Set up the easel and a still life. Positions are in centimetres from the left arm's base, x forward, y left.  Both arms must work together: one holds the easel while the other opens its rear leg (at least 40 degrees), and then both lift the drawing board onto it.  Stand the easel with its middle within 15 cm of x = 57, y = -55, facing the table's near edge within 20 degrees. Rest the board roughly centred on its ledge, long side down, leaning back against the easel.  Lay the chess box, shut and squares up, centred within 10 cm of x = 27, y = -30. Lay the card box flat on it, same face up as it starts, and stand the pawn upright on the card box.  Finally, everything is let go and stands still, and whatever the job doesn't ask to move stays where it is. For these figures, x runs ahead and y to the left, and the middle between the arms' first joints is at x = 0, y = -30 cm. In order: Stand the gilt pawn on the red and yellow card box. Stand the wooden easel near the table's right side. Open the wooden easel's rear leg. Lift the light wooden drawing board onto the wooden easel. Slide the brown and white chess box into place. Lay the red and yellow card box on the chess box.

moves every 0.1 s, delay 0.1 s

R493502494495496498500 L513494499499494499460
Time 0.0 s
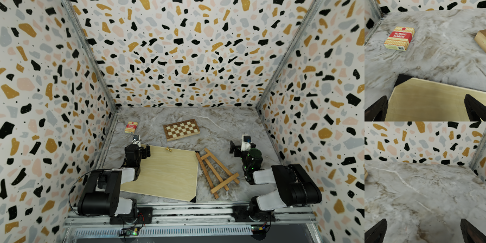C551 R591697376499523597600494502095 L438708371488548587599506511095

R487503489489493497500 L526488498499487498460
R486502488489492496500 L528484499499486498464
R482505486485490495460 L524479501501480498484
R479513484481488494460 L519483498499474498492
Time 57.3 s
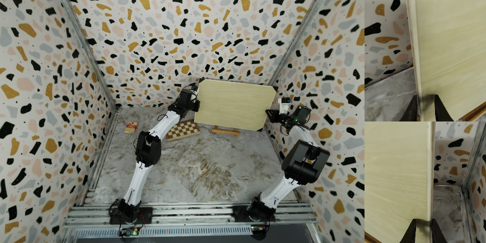C551 R635670413474536590596517521021 L528673430553544572584484448021

R474512495501490504500 L526489484506511493500
R474509496501490504500 L527478484508511492500
R475507496501490504500 L528472484509511491500
R474509495499490505500 L528475482507511492500
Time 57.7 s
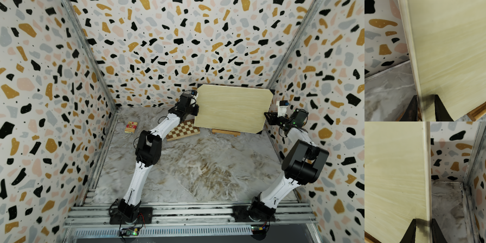C551 R634673413474536590596517521021 L528679430553545572584484448021

R474511494498490505500 L527477480506511493500
R474512494498490506500 L527478479505511493500
R473514493497490506500 L527482479503511494500
R472515493496490507500 L528485478502512495500
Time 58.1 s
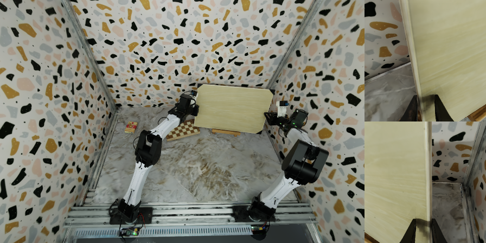C551 R634673413474536590596517521021 L528679430553543573584484448021

R472515493496490507500 L528486477501512495500
R472514493496490507500 L528486477501512495500
R472514493496490507500 L528486477501512495500
R472514493496490507500 L528486477501512495500
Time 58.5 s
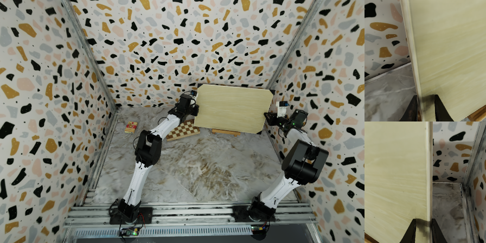C551 R634673412475535590596516521021 L528679430553543573584484448021

R472513493496490507500 L528486477501512495500
R472513493495490507500 L528486477501512495500
R472513493495490507500 L528486477501512495500
R472513493495490507500 L528486477501512495500
R472513493495490507500 L528486477501512495500
R480515493495493506500 L519494483501508496500
R488517493494496505500 L510502489501505497500
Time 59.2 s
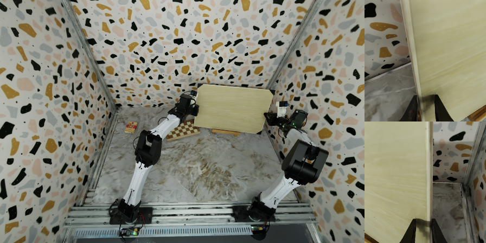C551 R634673412475535590596516521021 L528679430553543573584484448021

R496517493494499504516 L501502493500502498516
R503517492494501503516 L493502498500500500516
R517515487495502502509 L476497498500498500509
R532512481495502502500 L457492499500497500500
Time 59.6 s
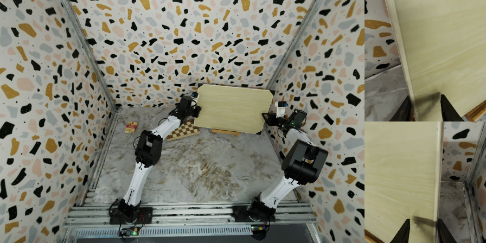C551 R633674412473536589596518522036 L530681428556543571582483445037

R530511482496502501500 L459490500501497500500
R526504474496503500500 L460473494504496499500
R517497466497502500500 L463462485506495499500
R513492461497502500500 L466461476506495499500
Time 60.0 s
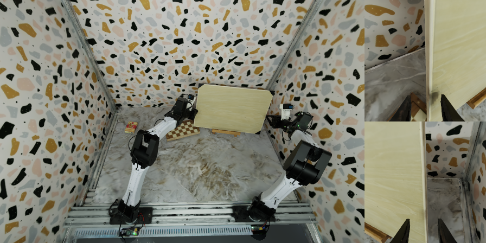C551 R639676407471537588595520522036 L522683423556547568582481445037

R502489454496503498500 L468466482505492500500
R497491450494504497500 L469478489503488501500
R493497453492504497500 L471492495501485502500
R487508457489505496500 L471506501497482504500
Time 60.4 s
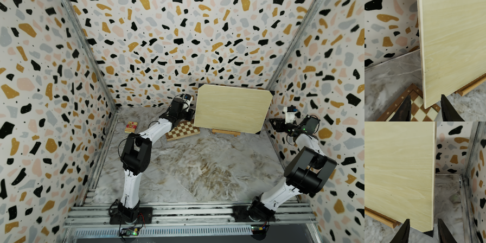C551 R635670396471539588596519523036 L518676415555546570583482447037

R483518460486506495500 L470511506496479505500
R480526460483508494500 L468511509496477505500
R478525462483509493500 L466516510495476506500
R478525462482509492500 L465520511494475506500
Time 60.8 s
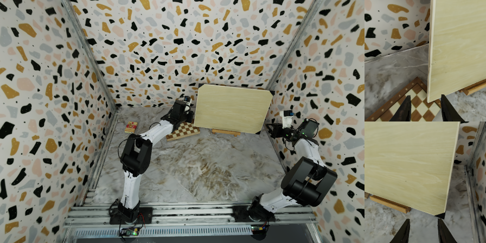C551 R626672386474548584596517520036 L516679415544550574589483458037

R481525461482510492500 L464523512493475507500
R483527461482511491500 L465526513492475507540
R483528460481511491500 L465529513492475507540
R484528460481511492500 L465530511492475507539
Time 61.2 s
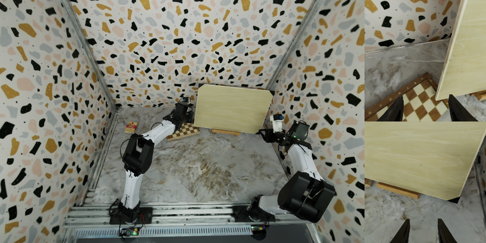C551 R614675377479559578598512517036 L512684416530557577595485474076

R485528460481512492500 L465530509492475508519
R485529458481513492500 L465528509492474508510
R486529458480513492500 L465527509492475508500
R488528459481513492500 L464526508492475508500
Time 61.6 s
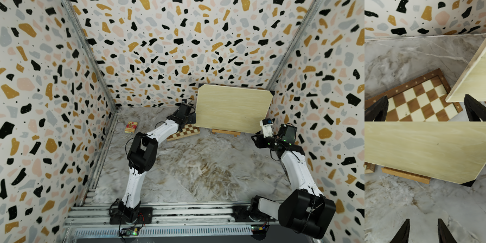C551 R603679368484569571599507515036 L509691418515564576599488491095

R493526463482514492500 L463526506493477509500
R497526465483514492500 L464524505493478509500
R502523469485513492500 L466521503494481508500
R507520473488513492500 L469518503495483507500
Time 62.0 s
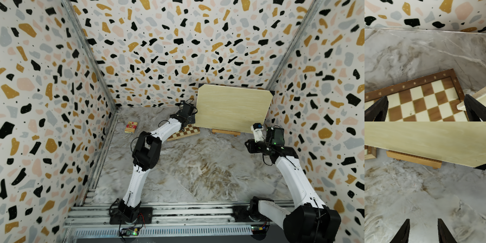C551 R594682361489577563599505511036 L506697419502569573599491506095

R512517478490511493500 L469517502496483508500
R516514483493510494500 L470517503496484508500
R518512487494509495500 L470517503496484508500
R517511488495508495500 L470517502496485508500
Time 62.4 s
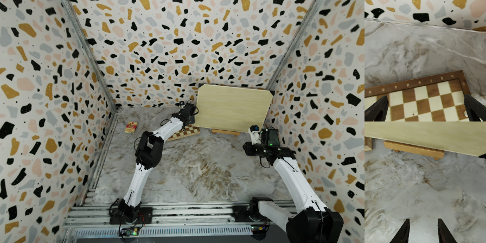C551 R593684359493580560600503508036 L505700420495571570599494514095

R516510489495507496500 L470516502496485508500
R515510489496507496500 L470515502496485508500
R512508491496505496500 L471515502496486508500
R509505494498504497500 L472513501497488508500
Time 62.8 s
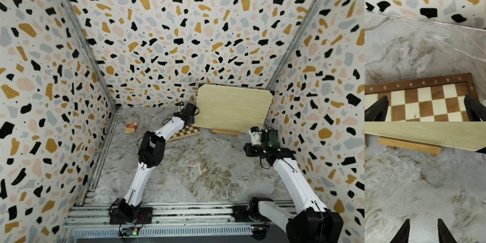C551 R595686357497582558600501504036 L503702420489573567598495521095

R507501498499502498500 L473510499498490508500
R504500499 L474508500499491507500
L475506501500492507500
L476506501500493507500
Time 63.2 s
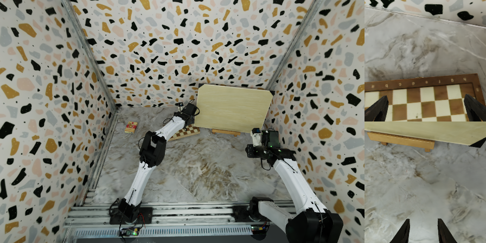C551 R597687356500582557600499501036 L502703420487574566597497523095

L476506501500493507500
L478506501499493506500
L482507500499495505500
L486507500499496503500
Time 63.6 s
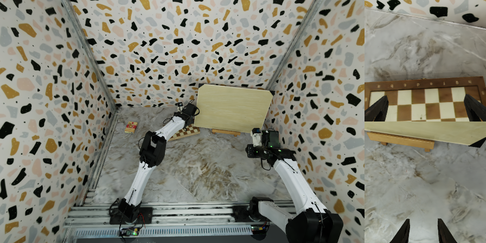C551 R597687356500582557600499501036 L499703420481573566596501527095

L491505500499498502500
L496502501
hold
L502500500
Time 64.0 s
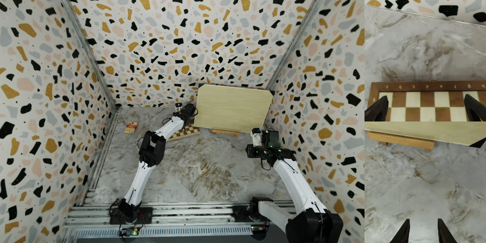C551 R597687356500582557600499502036 L496705420478573564595503530095

L502499500
L502499500
L502499500
L502499500
L502499500
L502499500
L502499500
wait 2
L500506514502500500500
L498513526504500500500
L498520537505501501500
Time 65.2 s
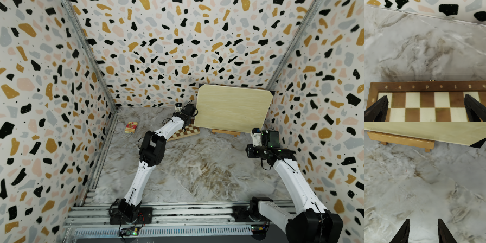C551 R597687356500582557600499502036 L497706422478573565596503529095

L494523542506501501500
L495520536506501501500
L497516529505501500500
L500512521504501500500
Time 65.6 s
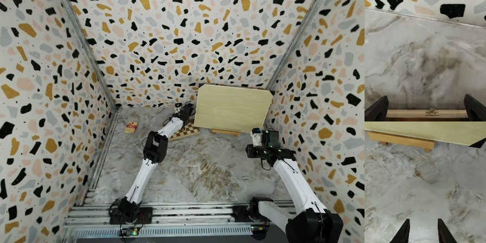C551 R597687356500582557600499502036 L494717432476571566595504530095

L502510519504501499500
L502506512503501500500
L502503506
L504509491496501499500
